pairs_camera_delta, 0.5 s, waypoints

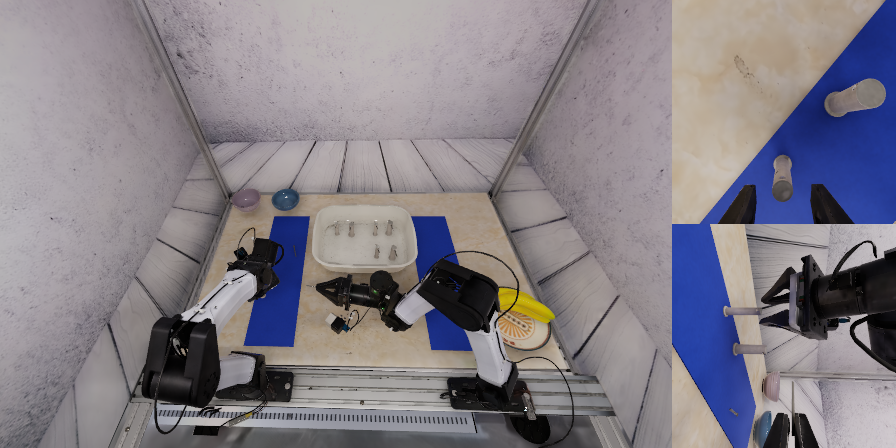R -44 186 820, -97 -13 19, -5 -66 -75, 2. L -242 192 881, -28 29 92, 78 -48 39, 32. Camera 862, -4 -65 -76

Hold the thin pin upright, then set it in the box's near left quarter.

R: rotation rx=+0.1 ry=+0.0 rz=+0.0 grip=-2 | L: position x=+0 y=+15 z=+17 rotation rx=+0.5 ry=-1.3 rz=-1.5 grip=+1
